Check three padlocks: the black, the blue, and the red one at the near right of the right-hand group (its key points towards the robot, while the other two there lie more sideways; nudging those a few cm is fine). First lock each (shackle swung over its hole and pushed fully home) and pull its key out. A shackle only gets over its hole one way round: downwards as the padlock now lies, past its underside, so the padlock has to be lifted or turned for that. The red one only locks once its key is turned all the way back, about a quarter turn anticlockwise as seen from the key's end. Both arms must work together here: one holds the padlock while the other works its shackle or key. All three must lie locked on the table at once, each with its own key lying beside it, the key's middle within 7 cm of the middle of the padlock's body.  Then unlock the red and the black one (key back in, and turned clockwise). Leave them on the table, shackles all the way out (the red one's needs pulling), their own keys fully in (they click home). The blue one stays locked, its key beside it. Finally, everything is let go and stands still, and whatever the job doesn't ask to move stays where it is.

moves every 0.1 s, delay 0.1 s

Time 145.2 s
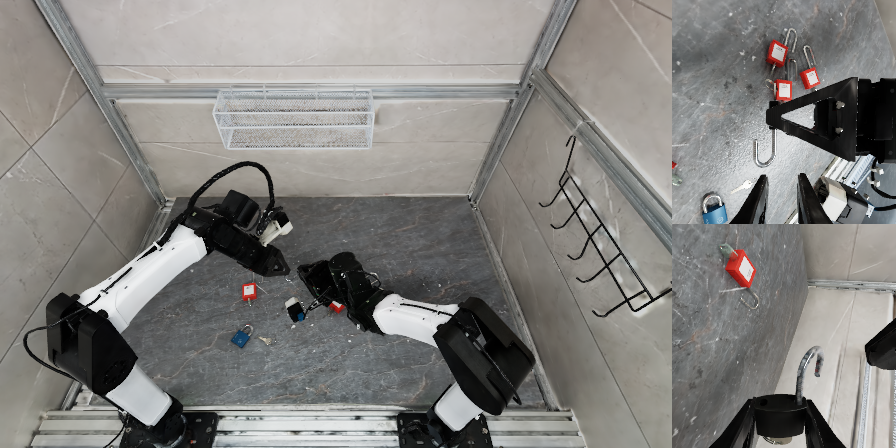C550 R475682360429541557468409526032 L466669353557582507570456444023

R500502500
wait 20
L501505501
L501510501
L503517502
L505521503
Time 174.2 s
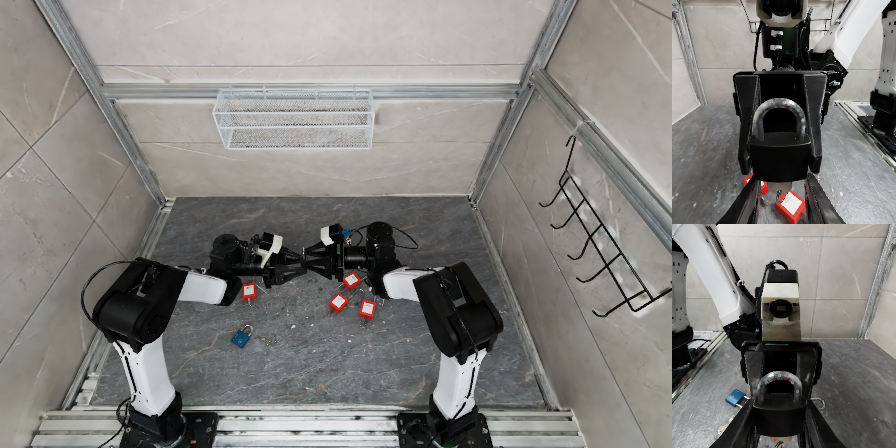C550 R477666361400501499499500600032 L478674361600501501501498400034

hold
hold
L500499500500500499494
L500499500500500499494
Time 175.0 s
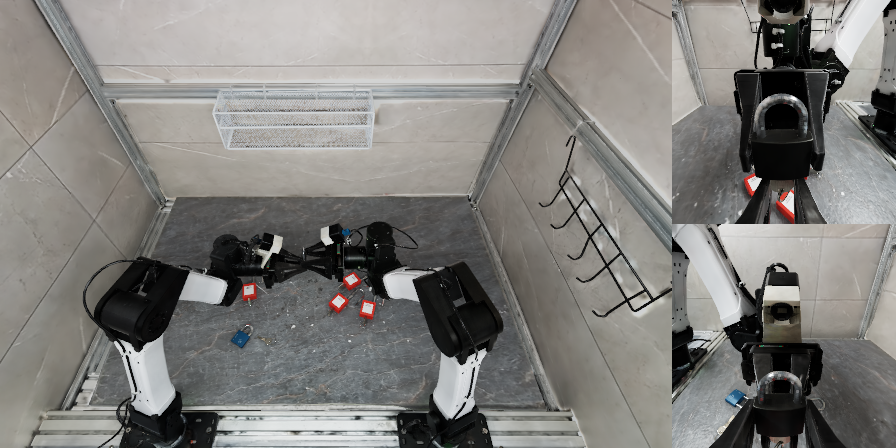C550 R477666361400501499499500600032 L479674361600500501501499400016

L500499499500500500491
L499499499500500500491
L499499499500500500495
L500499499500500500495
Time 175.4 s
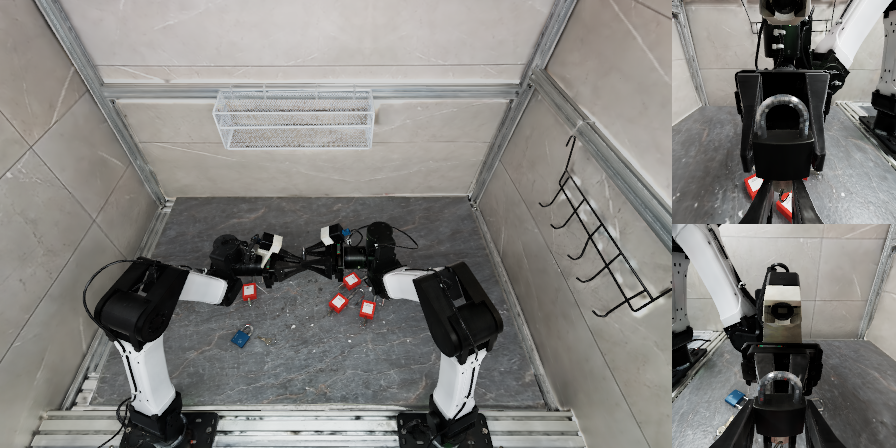C550 R477666361400500499499500600032 L479674361600500501501499400015

L500499499500500500495
L500499499500500500504
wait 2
R500500501503500502490 L499500498497500501500
R500499501507500503490 L499501497493501503500
R500498500508500504490 L499503496492501503500
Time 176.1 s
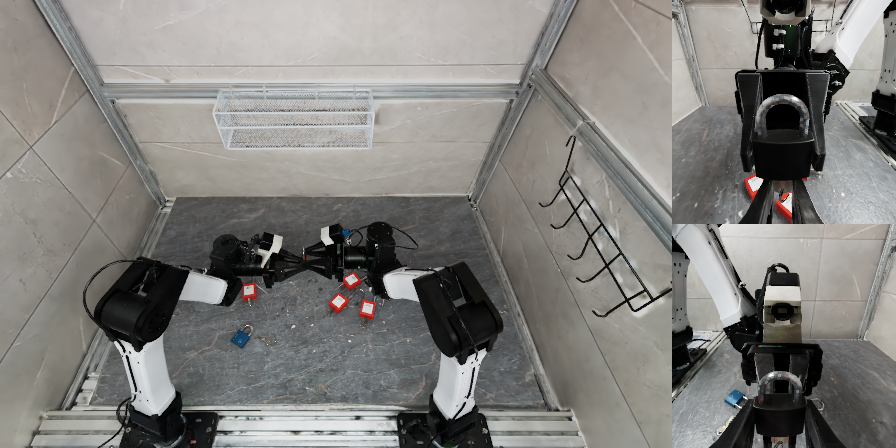C550 R477666360400500499499498600032 L479674361600500501501498400015

R499497501508500504490 L499505496491501503500
R499496501507500503490 L499508497492501502500
R499495502506500502490 L500512497493500502500
R499493502505500501490 L500514498494500502500
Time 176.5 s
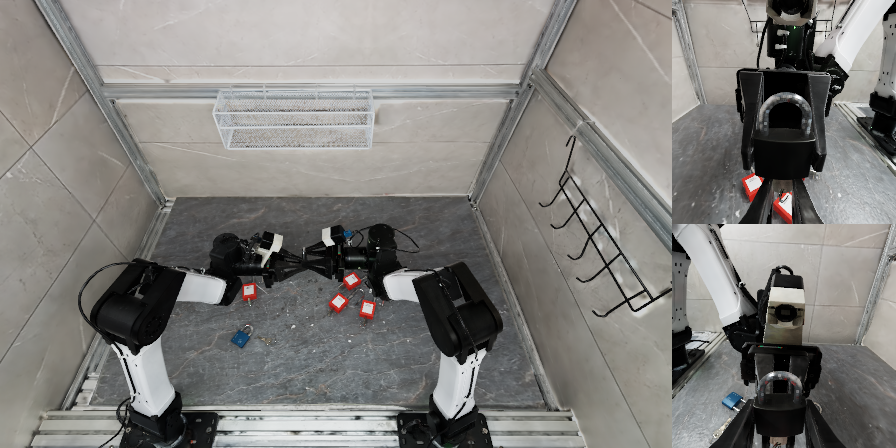C550 R477665360400498499499496600032 L479673361600501501501497400015

R499491502504500501490 L500516498495500502500
R499490502502500500490 L499517499497500501500
R499488502500500499490 L500519500499500500500
R499487502498500499490 L500518500501500500500
R499485502498499499490 L500516500501500499500
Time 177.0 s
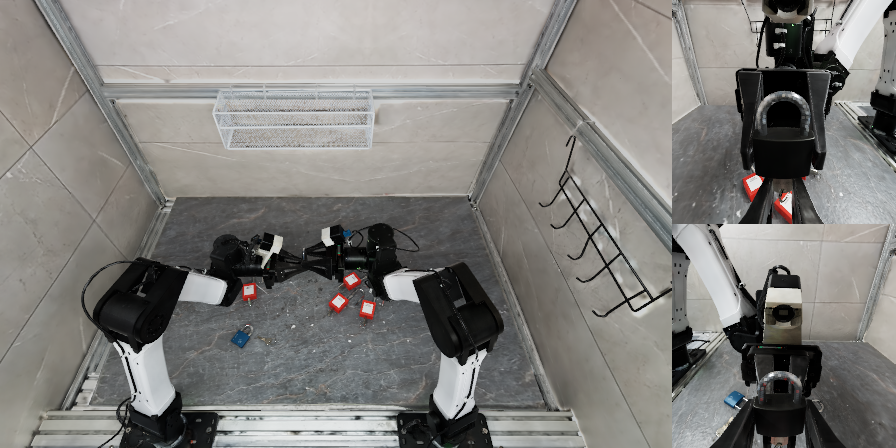C550 R477666360400500500500500600032 L479675361600500501501499400015

R499485502 L500512500
R499490502 L500509500
R498494502 L500507499
R498494502 L500507499
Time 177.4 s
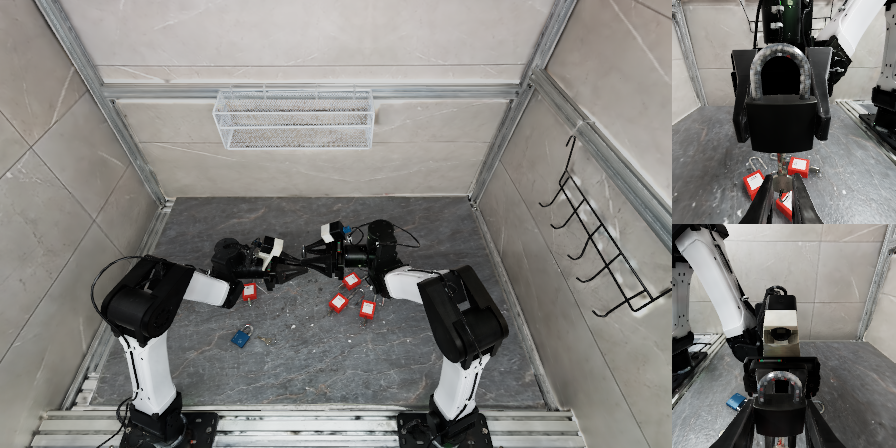C550 R477664360400501500500501600032 L479676361600499500500501400015

R498494502 L500508500
R499494501 L499509500
R499497500 L500508500
L500506499
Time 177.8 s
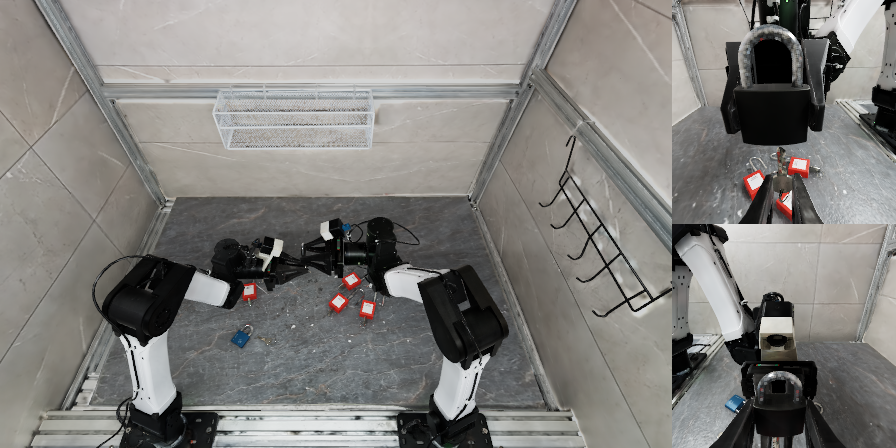C550 R477662361400500500500500600032 L479677361600500500500499400015

L500502500
hold
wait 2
R508499500 L493501505500498500500
R516498500 L487502510500496500500
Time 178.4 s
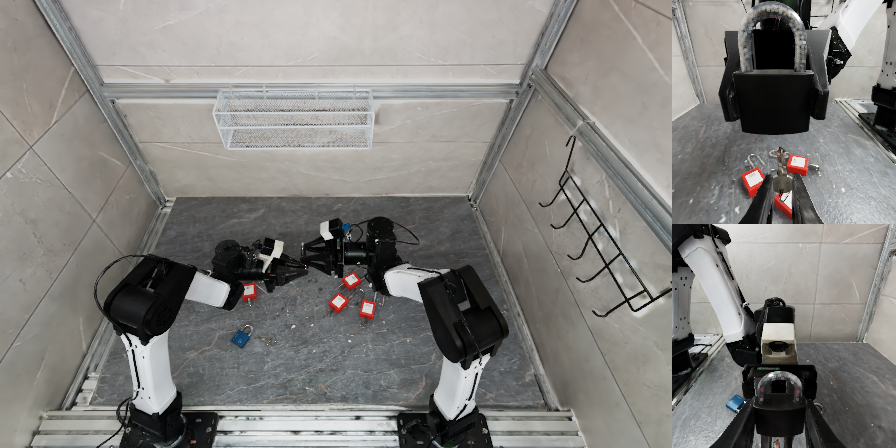C550 R477662361400500499499500600032 L479678361600500501501499400015

R524501499500500496490 L475503518500492501500
R529505497500500492490 L466505523499490502500
R526509494499499491490 L466505522499490503500
R513520492498499485490 L466506517497490509500
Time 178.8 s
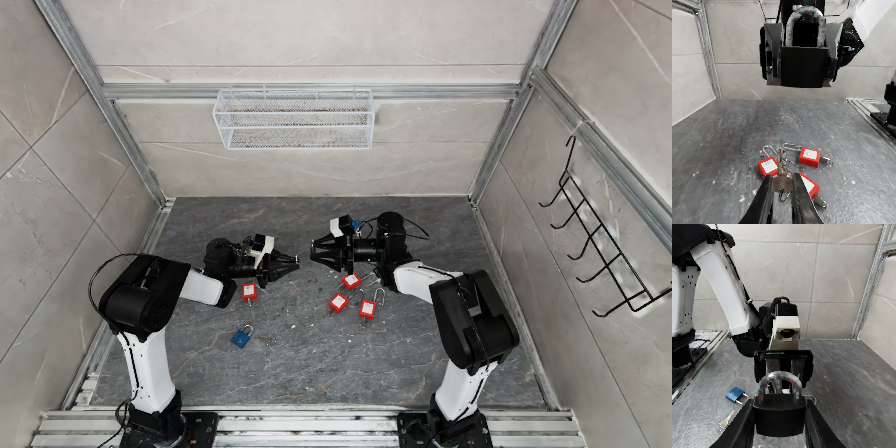C550 R485660362400504501501498600032 L469679368599501511511497401015

R500530492497499479490 L465507511495491515500
R493538491497499474490 L468505503494492520500
R492544488496500470490 L470505498493493523500
R492549486495501468490 L474511495490495526500
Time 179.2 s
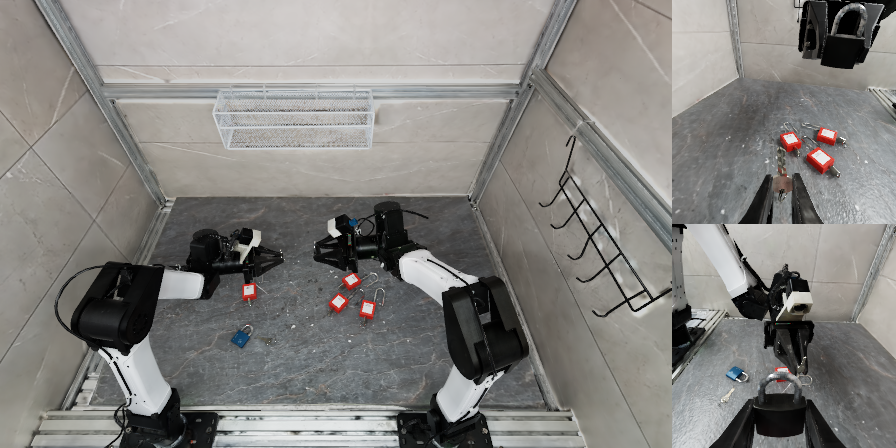C550 R483663362403523501500496600032 L459680372596517522523496403015

R494553486495501467490 L474517491487495527500
R495555488495502467490 L472518487485495528500
R496556490494502467490 L471516484485495527500
R497557491494502466490 L471511483486495527500
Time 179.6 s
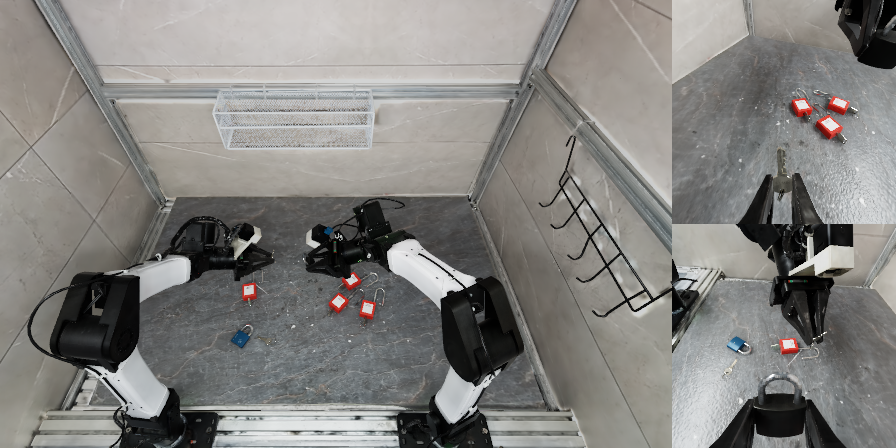C550 R479672358413549502499495600032 L452686372587544525532490406015

R497555492495502466490 L470508484488495527500
R498552492495502466490 L470505485489495527500
R499551492496503467490 L469503486489495526500
R501551492496503467490 L468501487489495526500
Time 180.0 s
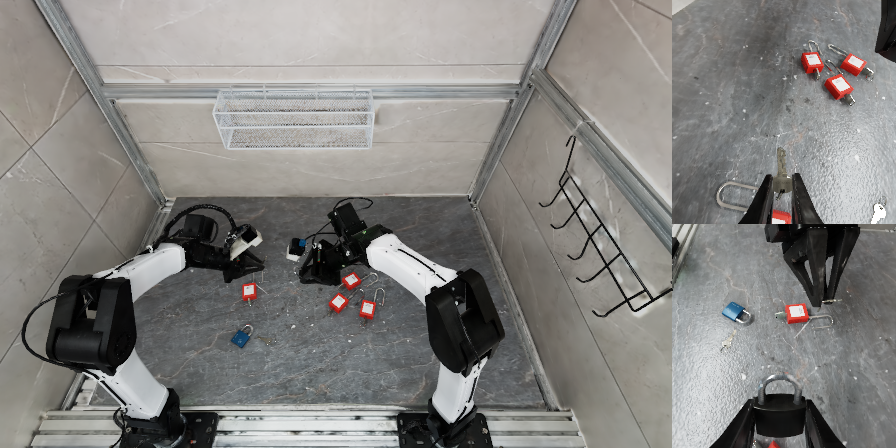C550 R475682356430572502499496600032 L444691370570568523540488409015

R502550492496503466490 L468501487489495526500
R502549492496503466490 L469502486489494526500
R502548491496504466490 L469504485488494526500
R505548490495504466490 L469505485487494526500
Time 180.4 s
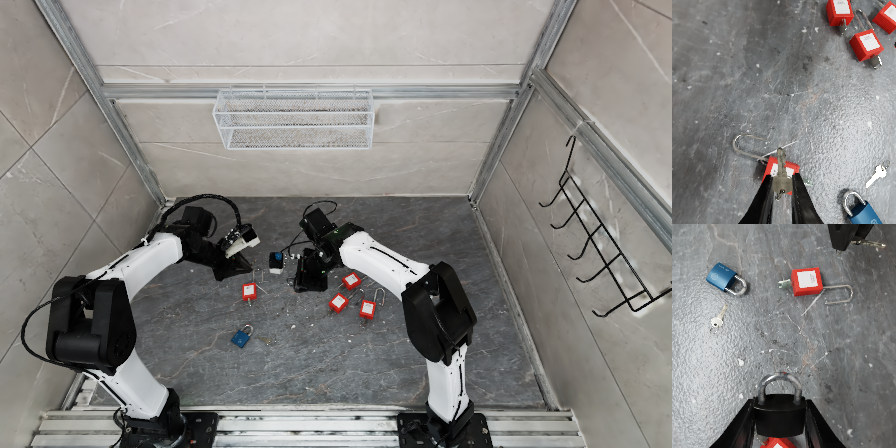C550 R471692355453588503497495600032 L434692369549585520549492413015

R506548490495505465490 L470505486486494526500
R508546490496505466490 L471508486485494526500
R511544489496505467490 L471509484484493526500
R514545488496504472490 L472507483485493524500
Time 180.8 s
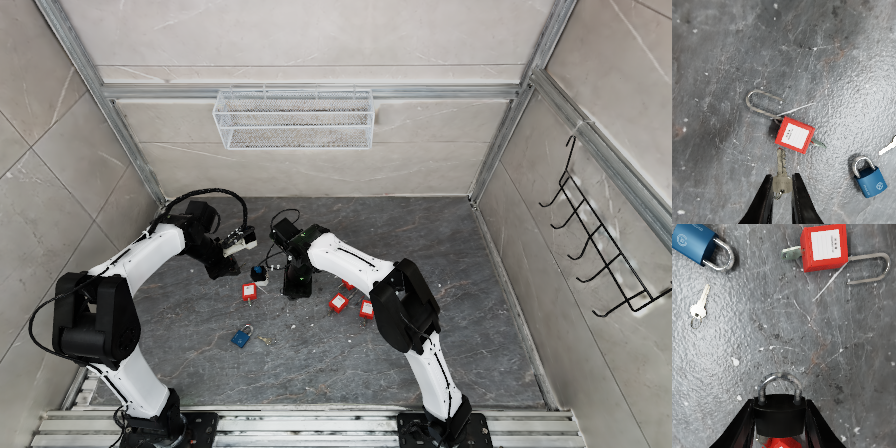C550 R467701354477597503497496600032 L426695368525596513556497417015

R516544490496504476490 L476504484487494521500
R518542491496504480490 L480501485489495517500
R516537493496503485490 L485499487491496513500
R513533493497502489490 L489497489493497509500
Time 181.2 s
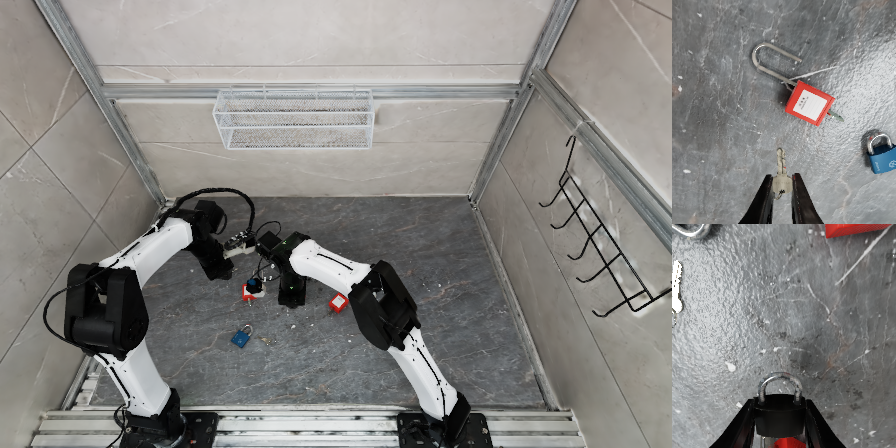C550 R468710353492600503499497600032 L420697367506600505560501420015

R511529493497502491490 L493496490494498507500
R511529493497501492490 L495496491495498505500
R511532491496501491490 L497496491495499504500
R513534490495501491490 L499496491496499502500
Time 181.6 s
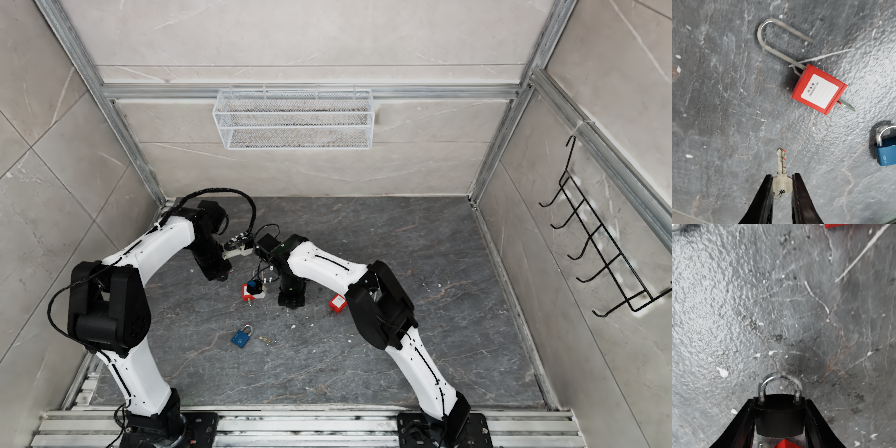C550 R467711354492600504499495600032 L418698366500600503562502421015

R512535489495501491490 L501495492496500501500
R513534489495501492490 L501495492496500501500
R512531490495501492490 L502495492496500500500
R512528490495501492490 L502495493496500500500
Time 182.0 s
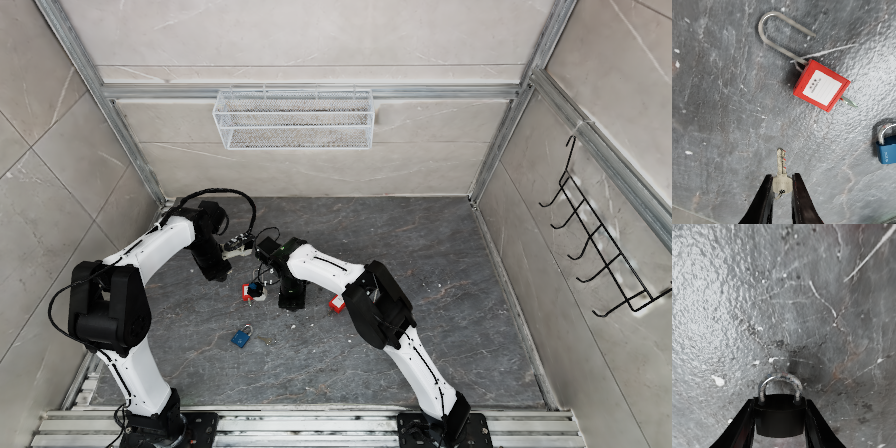C550 R467714353493600504499496600032 L417698365499600502562502422015

R512525490495501492490 L502496494
R513524490495501492490 L501498495
R512523490496501492490 L501499496
R512521490496500493490 L501500498
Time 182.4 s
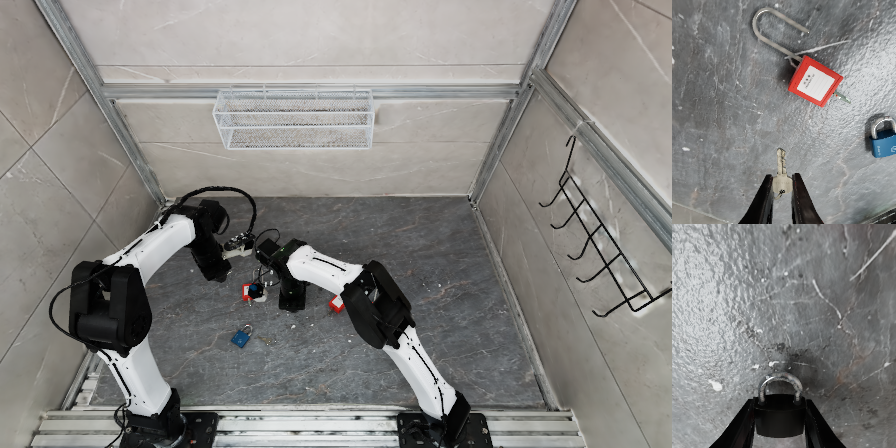C550 R468717353495600503500497600032 L418697364499600500562500422015

R509514492497500495490
R505505496498500497490
R502501499
R502501499
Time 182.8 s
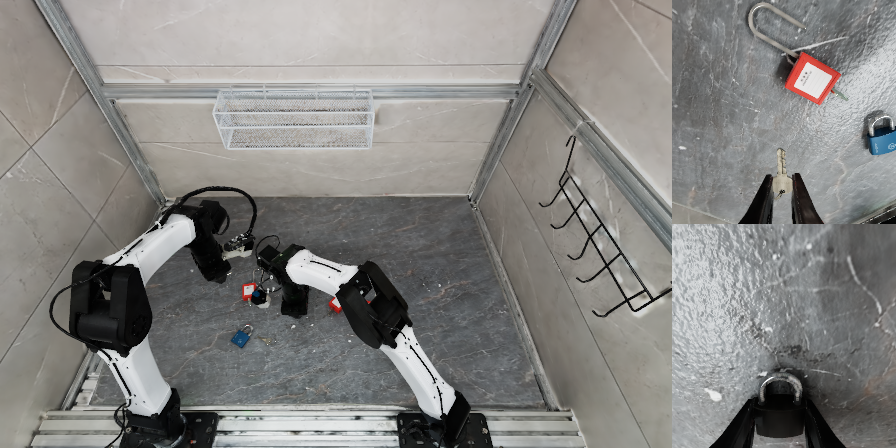C550 R470720351499600501500499600032 L418697364499600499562500422015

R502501499
R502501499
R502501499
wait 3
R501501500500500500515
R500501500500500500515
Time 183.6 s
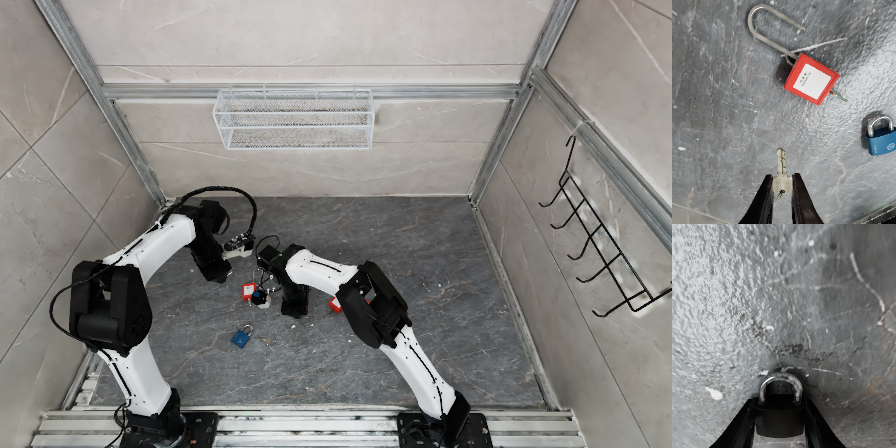C550 R470720351499600500500500600032 L418697364499600499562500422015

R500501500500500500514
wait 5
R499492501
R500484501
R504470501501505501512
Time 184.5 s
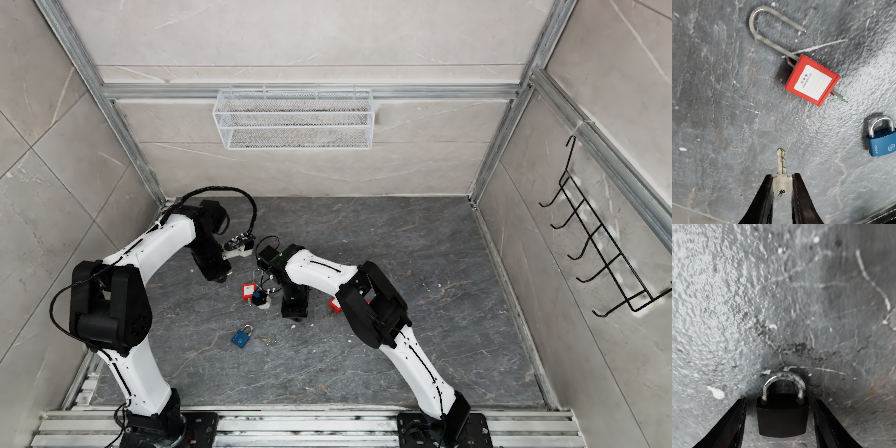C550 R471720350501600499500501600046 L418697364499600499562500422015

R508457502501510501512
R506460503502509502507
R511458504503515503500
R516457505504520504500
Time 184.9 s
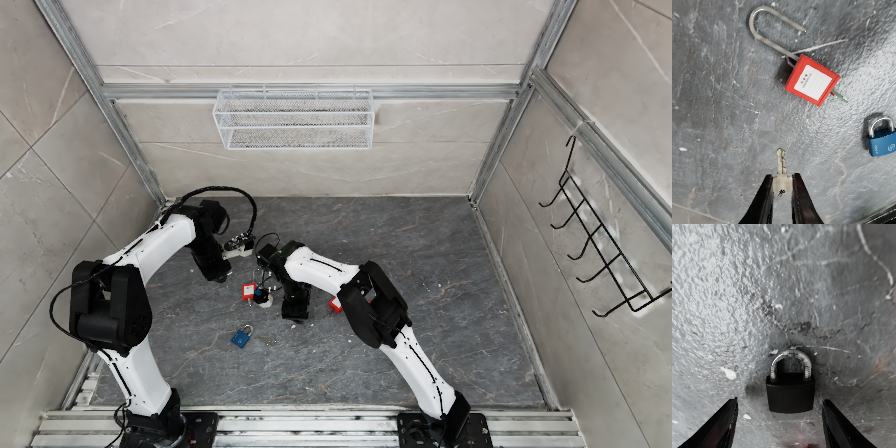C550 R473717349504600496507503600058 L418697364499600499562500422015

R522457505505525505500
R525460504504528504500
R525466504504529504500 L506502495500503500500
R523471504504530504500 L513503491500506500500
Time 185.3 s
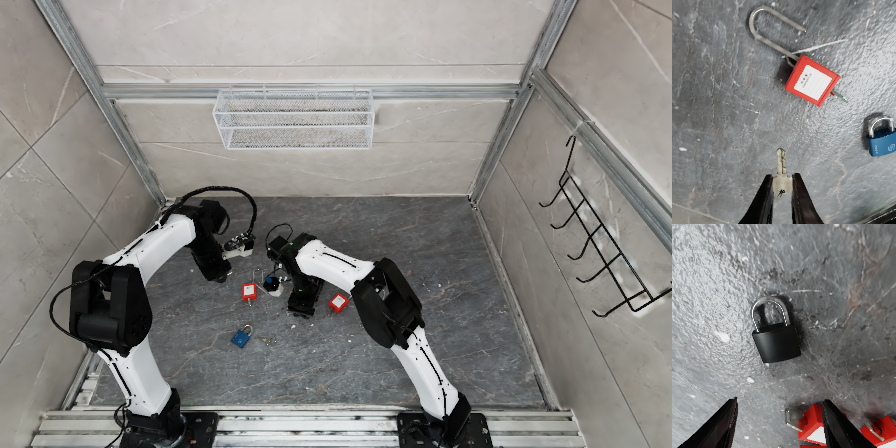C550 R481710350503600497532502595058 L418697364499600500562500421015

R522474503504528504500 L524506483500510500500
R518474504505526504500 L530508475500513501500
R512474505506522505500 L528505475500513500500
R511476506506520505500 L528500477502513500500
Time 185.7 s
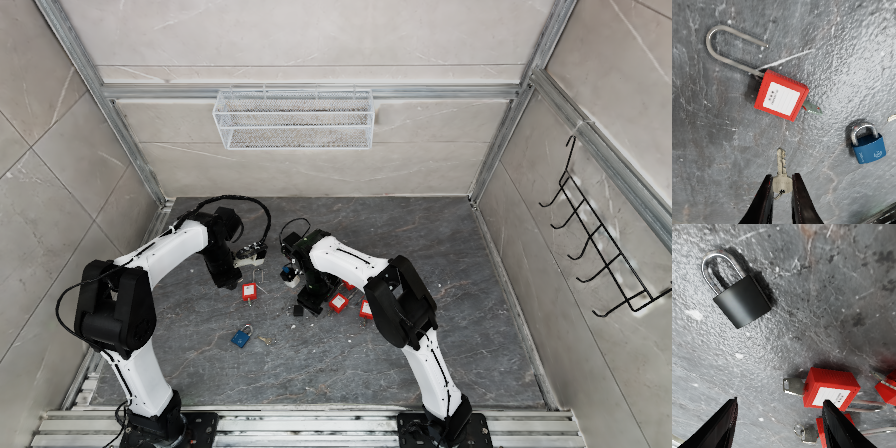C550 R488708350505600495555502583058 L428701358498600497551498414015

R512477506506520505500 L528499478504513499500
R513478506506520505500 L528501476503513499500
R514479506506521505500 L530503474502514500500
R515479506507522505500 L531503476502514500500
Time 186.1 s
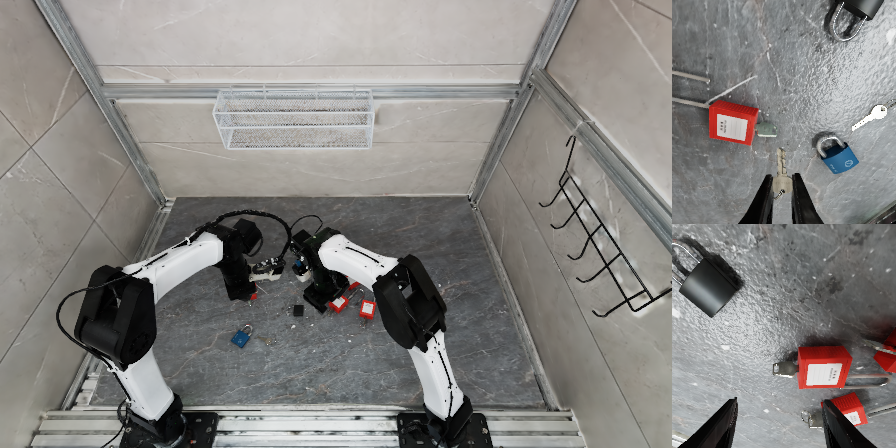C550 R494707350505600495570501571058 L439702351499600498538499408015

R512480506507519505500 L525502479502512500500
R513481507507521505500 L525502478502512500500
R515482508507523505500 L526502478502512499500
R512483507507519505500 L520501481502510499500
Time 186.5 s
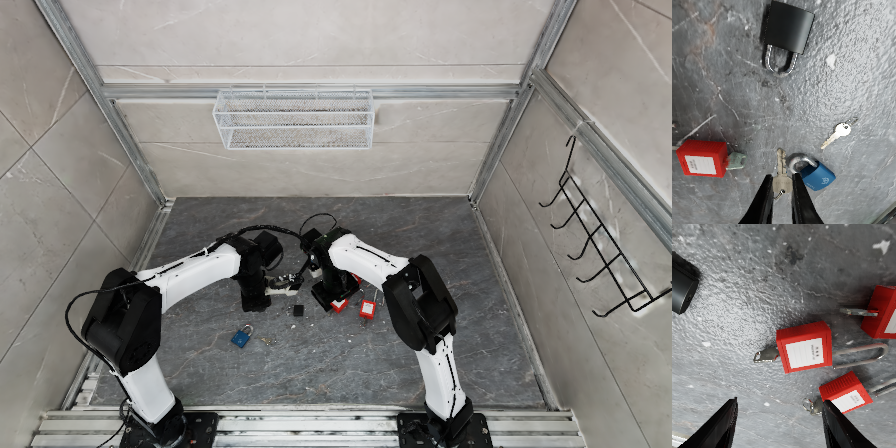C550 R499706350504600495583499556058 L449704345498600498524499403015

R514484507507521504500 L522502480502511499500
R515485508507523504500 L523503479502511500500
R520487507507527504500 L527505477502512500500
R523489508507529504500 L528507475501513500500
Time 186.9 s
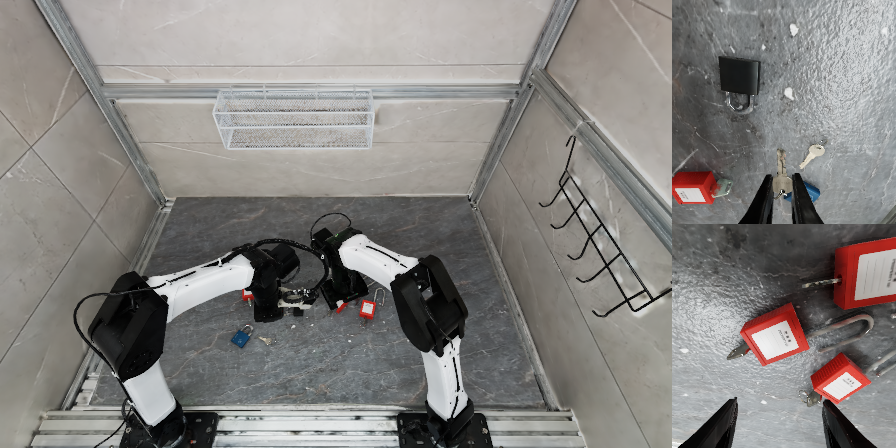C550 R506707350504600494593498536058 L459705338500600500509500400015

R522489508508529504500 L517517483500508501500
R520490509508529504500 L507527489500504502500
R520491509508529504500 L499534495
R519491510508528504500 L496533498
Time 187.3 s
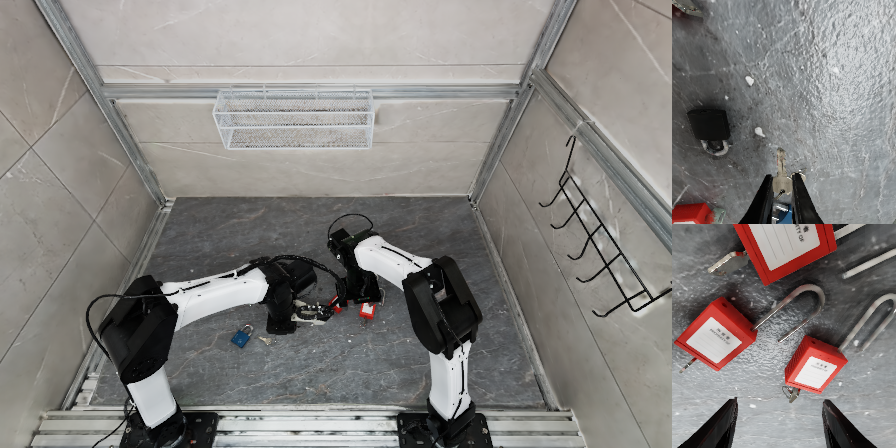C550 R514709350504600494600497508058 L465711334500600500501500400015

R513489509508521504500 L497522500
R510488509508518504500 L499517504
R508488509508517503500 L500514505
R509488508508516503500 L499514505
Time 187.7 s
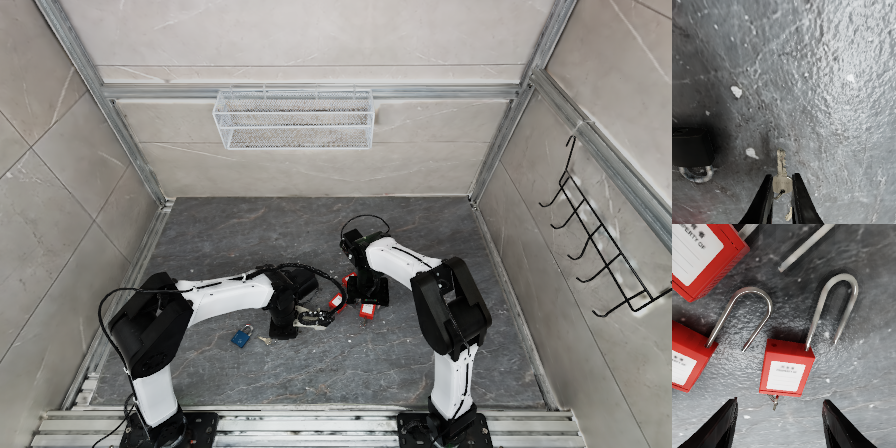C550 R519710350503600494599496488058 L466716335500600501501501400015

R508488508507513503500 L499512505
R505487508507510503500 L500508507
R504487508507508503500 L501509509
R502487507507506503500 L500509507
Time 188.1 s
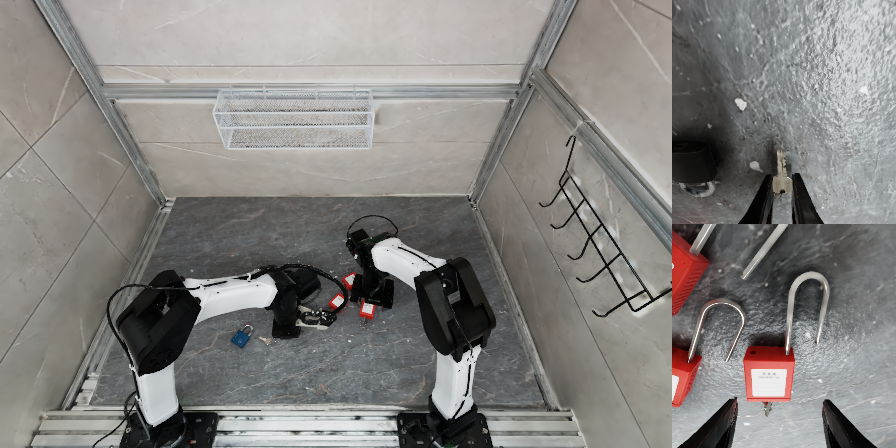C550 R522711351503600494597496477058 L468718336500600501501501400015

R501487506507504503500 L498510506
R499486507507503503500 L498507506
R499485507507502503500 L499503507
R499485507507501503500 L498503505
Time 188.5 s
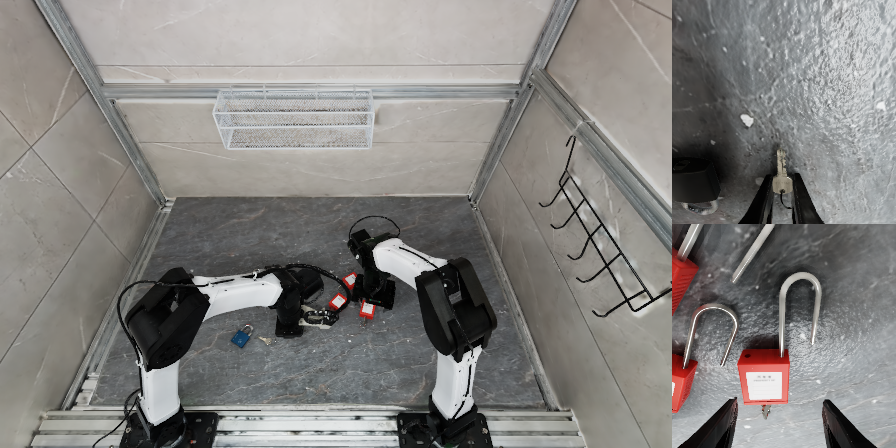C550 R523711351503600494597496474058 L469720337500600500501500400015

R499485507507501503500 L496503503
R499487506506501502500 L496503502
R499493504504500501500 L496502502
L496502502
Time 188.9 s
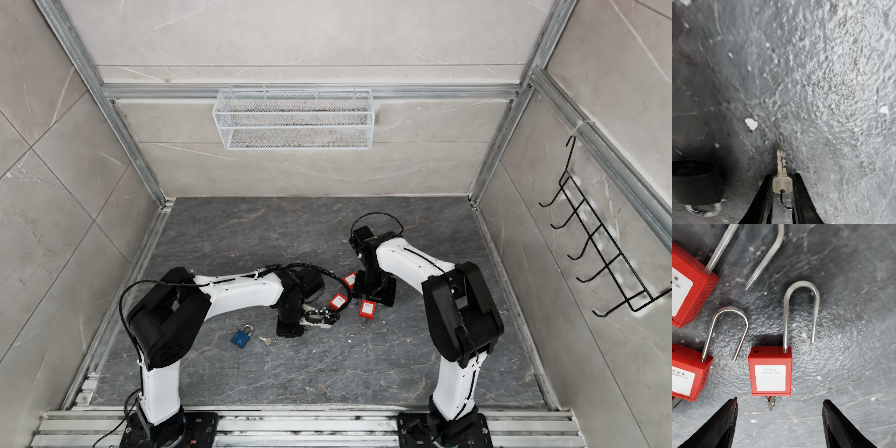C550 R522707352500600500596500473058 L469720337500600500501500400015

L496502502
L496502502
L496502501
L497502501
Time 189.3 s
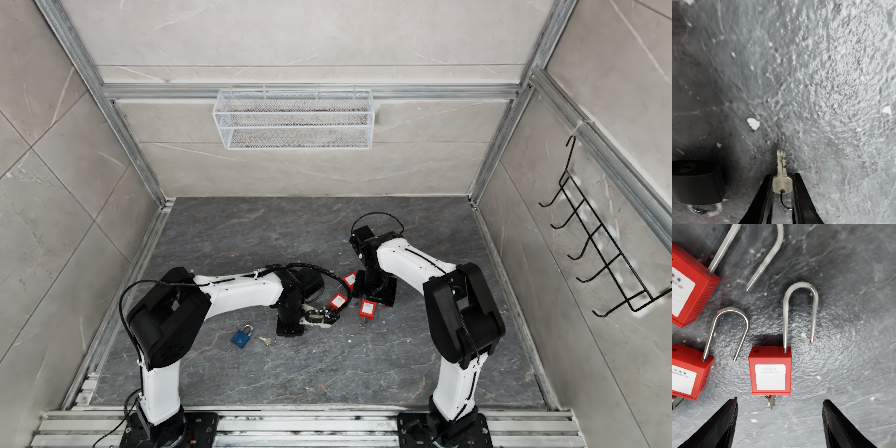C550 R522707352500600500596500473058 L469720338500600501501501400015

L497502500
L498502499
L498502499
L498502499
L498502499
L498502499
L498502499
L498501499
L498501499
L498501499
L498501499
L498501499
L498501499
R496506500499499500500 L499500500
R491512501499497500500 L500500501500500500500
R490523501 L500500501500500500516
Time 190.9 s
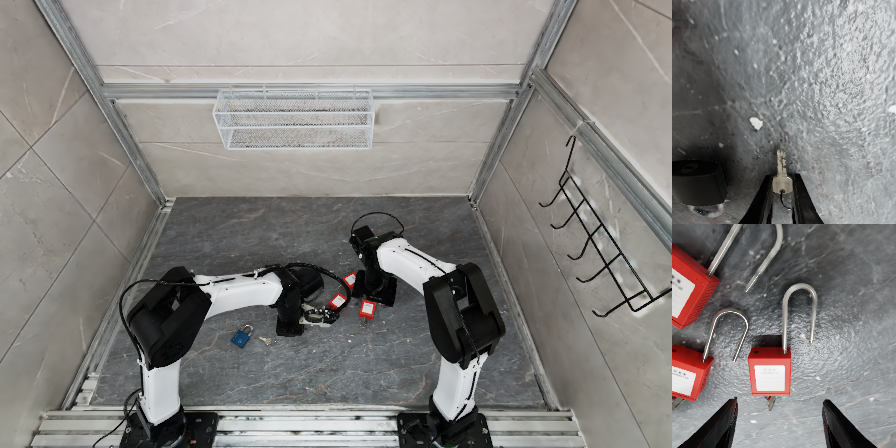C550 R522708352501600501596499473058 L468720338500600501501501400015

R491533501 L500500501500500500516
R494531500 L500500499500500500511
R496525503 L500500495
R495514505 L500494494
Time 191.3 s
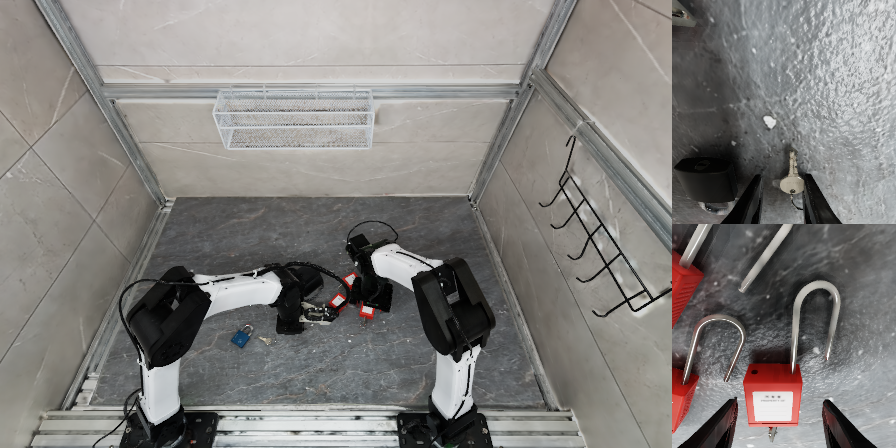C550 R521717351502600498597498475058 L468720340500600503502503400030

R495507505 L500488494
R496504503 L500481494
R497504501 L501475495
R498504500 L503471496
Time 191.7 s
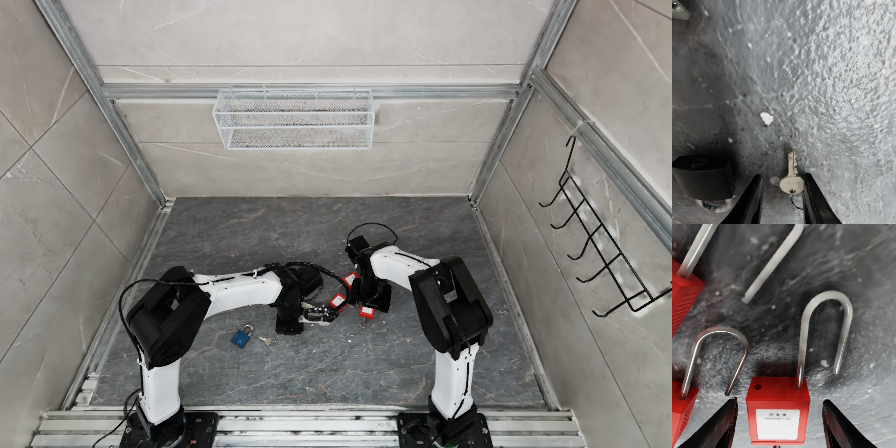C550 R520718353501600500597499475058 L467720339497600501502501400030

R498504499 L506468499
R499503499 L510467502502501495500
R499502499 L511469503503501494500
L511468503503501494500
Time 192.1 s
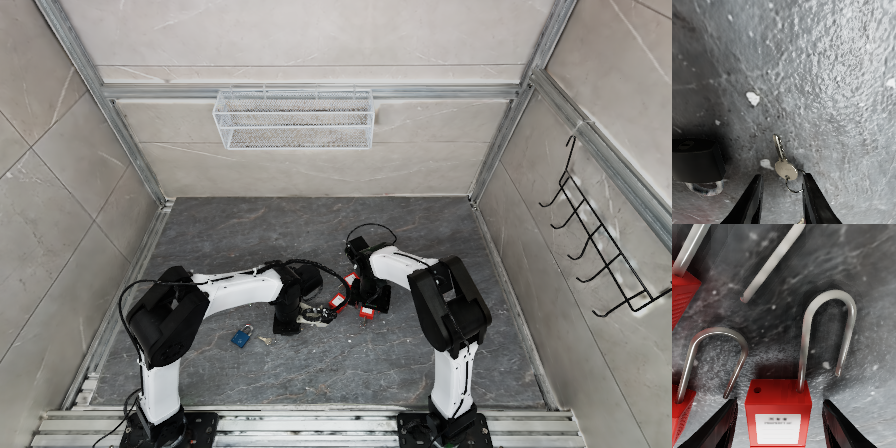C550 R520719353501600500597499475058 L465718338494600499502499400030

L512467504503501494500
L513466505504501493500
L512465504504501493500
L511468503504501493500
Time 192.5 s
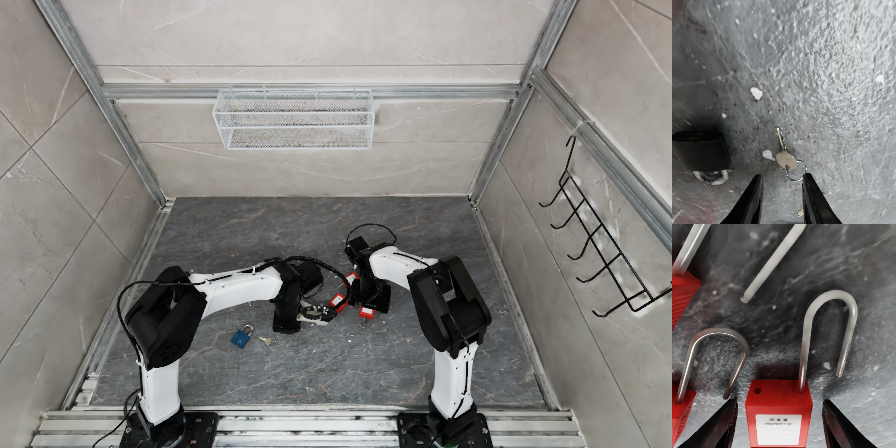C550 R520719353501600500597499475058 L465715338494600498501499400030

L511471503504501493500
L512473504504501493500
L512475504504501493500
L512475504504500493500
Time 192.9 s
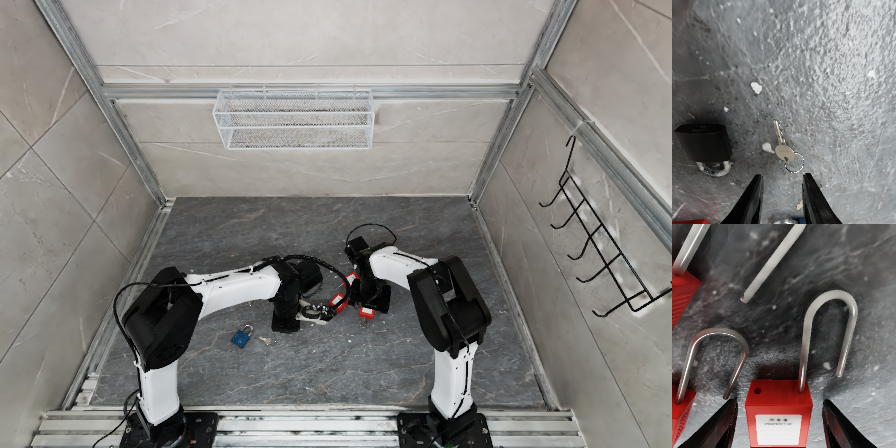C550 R520719353501600500597499475058 L465714337494600498501499400030

L513475504504500493500
L512478504503500494500
L508486501501500496500
L504496498
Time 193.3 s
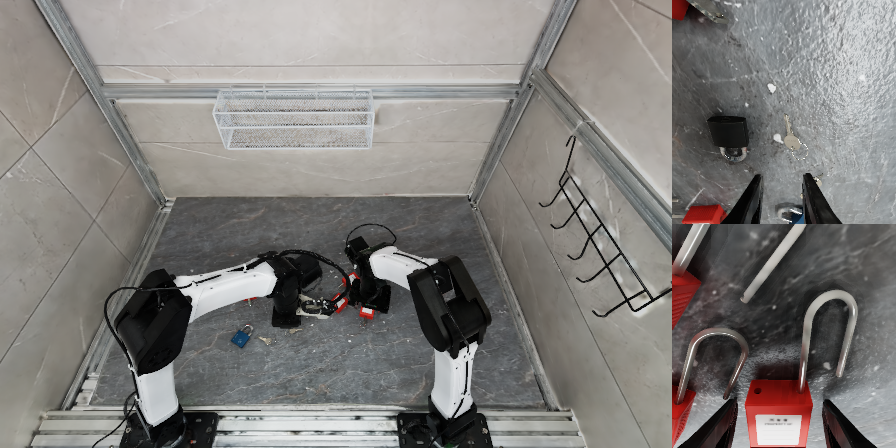C550 R520719353501600500597499475058 L468707340499600503501503400030

L501502496
L501503497
L501502499
L501502499
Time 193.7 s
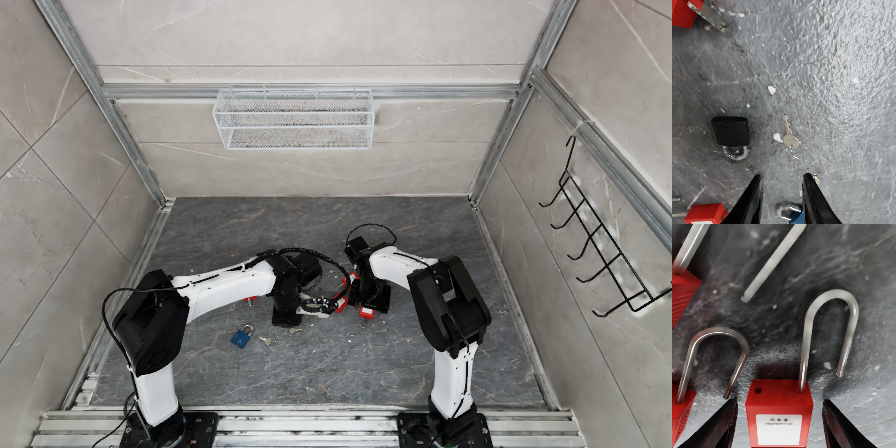C550 R520719353501600500597499475058 L468707339499600501501501400030

L500502500
L500502500
L500502500
L500502500
L500502500
L500502500
L500502500
L500502500
L500502500
L500502500
L500502500
L500502500
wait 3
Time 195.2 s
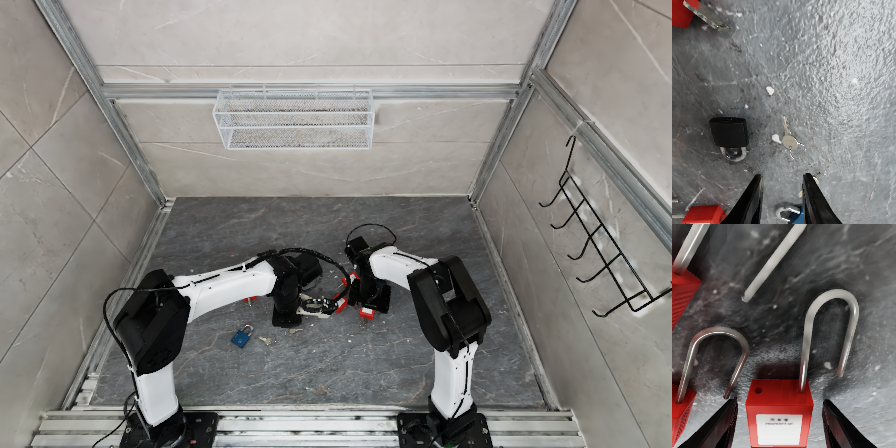C550 R520719353501600500597499475058 L468708339499600501501501400030

hold
R500500500500500500460
R500500500500500500460
R500500500500500500460
R500500500500500500462
